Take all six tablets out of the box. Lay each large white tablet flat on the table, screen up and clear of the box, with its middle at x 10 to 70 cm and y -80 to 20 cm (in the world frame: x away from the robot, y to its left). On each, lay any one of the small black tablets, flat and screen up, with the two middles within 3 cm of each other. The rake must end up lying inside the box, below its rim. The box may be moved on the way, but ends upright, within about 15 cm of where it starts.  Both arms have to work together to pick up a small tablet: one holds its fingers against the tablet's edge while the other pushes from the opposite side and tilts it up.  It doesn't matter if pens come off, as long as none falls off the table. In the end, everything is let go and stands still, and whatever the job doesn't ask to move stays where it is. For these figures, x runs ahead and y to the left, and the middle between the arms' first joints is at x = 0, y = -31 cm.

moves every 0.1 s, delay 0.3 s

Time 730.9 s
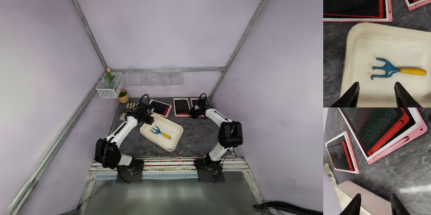C551 R566694382456581538566558452044 L480679355532587537589486457049

R512501488500499504500
R512501489500499503500
R508502491500499503500
R506503493
R505504493
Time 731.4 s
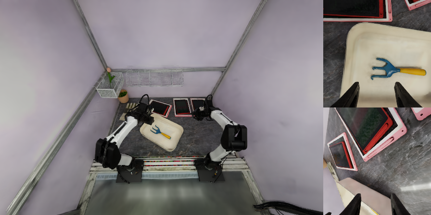C551 R573692378453580538563560451044 L480679355532587537589486457049

R505504493499499503500
R506504494
R505504495
R503504497
R500504498
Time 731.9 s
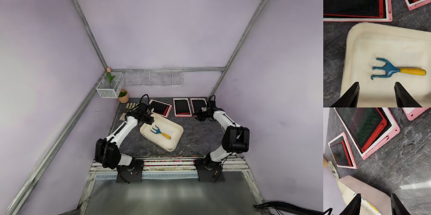C551 R576691375452580537562560450044 L480679355532587537589486457049

R499504500
R499504500
R499504500
R499504501
R499504501
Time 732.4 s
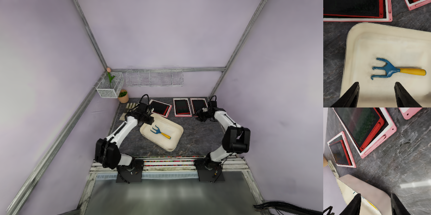C551 R577691374451580536562560450044 L480679355532587537589486457049

R500502503
R500501503
R500500503
hold
hold
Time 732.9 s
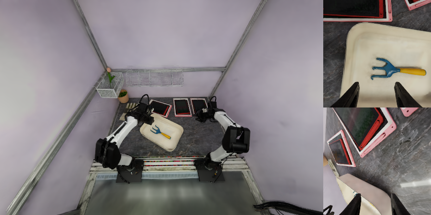C551 R576692374450579536562561451044 L480679355532587537589486457049

hold
hold
hold
hold
hold
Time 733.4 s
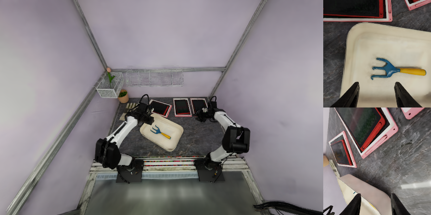C551 R576692375450579537562562451044 L480679355532587537589486457049

hold
hold
hold
hold
hold
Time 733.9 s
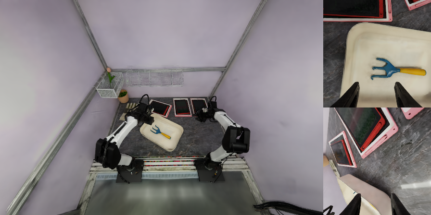C551 R576692375450579537562562451044 L480679355532587537589486457049

hold
hold
hold
hold
hold
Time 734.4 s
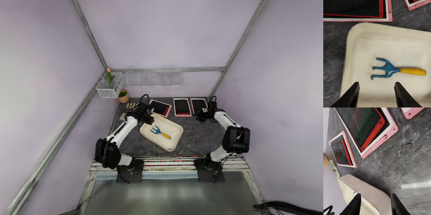C551 R576692375450579537562562451044 L480679355532587537589486457049

done
